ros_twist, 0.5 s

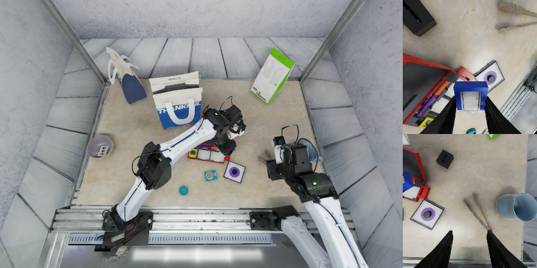R 201 -291 149, 49 -4 -87, 13 -98 12, 56. L 282 -108 89, -13 -30 -95, -79 -55 28, 44. Camera 0 0 850, 43 0 -90, 0 -100 0

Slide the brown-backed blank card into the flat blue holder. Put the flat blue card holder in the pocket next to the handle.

right_twist: {linear: {x: -0.003, y: -0.007, z: -0.003}, angular: {x: 0.01, y: 0.07, z: -0.02}}
right_gripper: {position: 0.057}
left_twist: {linear: {x: -0.009, y: 0.034, z: -0.030}, angular: {x: 0.25, y: -0.27, z: -0.96}}
left_gripper: {position: 0.000}
